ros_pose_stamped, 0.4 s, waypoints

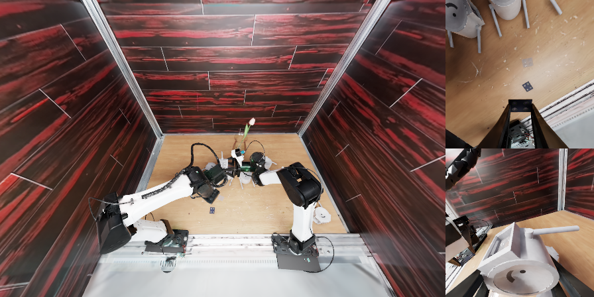R 330 45 160, 0 100 -1, 96 -1 -27, 72. L 175 106 134, 15 -8 -99, -56 -83 -1, 32. Camera -58 26 795, 63 4 -78, 5 -100 -1
right_pose: {position: {x: 0.3303, y: 0.0450, z: 0.1600}, orientation: {x: -0.567, y: -0.431, z: -0.426, w: 0.558}}
right_gripper: {position: 0.0718}
left_pose: {position: {x: 0.1752, y: 0.1056, z: 0.1338}, orientation: {x: 0.953, y: -0.292, z: 0.083, w: 0.018}}
left_gripper: {position: 0.0316}

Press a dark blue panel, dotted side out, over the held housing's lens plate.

right_pose: {position: {x: 0.3304, y: 0.0451, z: 0.1601}, orientation: {x: -0.566, y: -0.431, z: -0.427, w: 0.558}}
right_gripper: {position: 0.0307}
left_pose: {position: {x: 0.2552, y: 0.0652, z: 0.2244}, orientation: {x: 0.985, y: -0.076, z: 0.156, w: 0.005}}
left_gripper: {position: 0.0214}
